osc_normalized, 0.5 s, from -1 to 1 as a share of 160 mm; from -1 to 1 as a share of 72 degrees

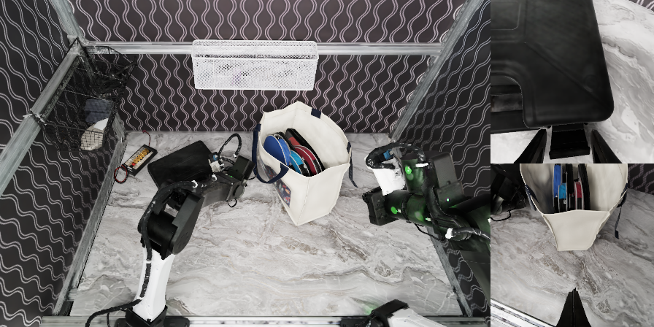R 225 -222 332, 61 22 -76, 34 -94 0, 0. L 469 145 39, 63 31 -71, 48 -87 4, 45. Camera -119 61 888, 62 -1 -78, 0 -100 1

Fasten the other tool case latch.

[0.000, 0.000, 0.000, 0.000, 0.000, 0.000, 0.99, -0.082, -0.033, -0.139, 0.164, -0.201, 0.019, 0.01]
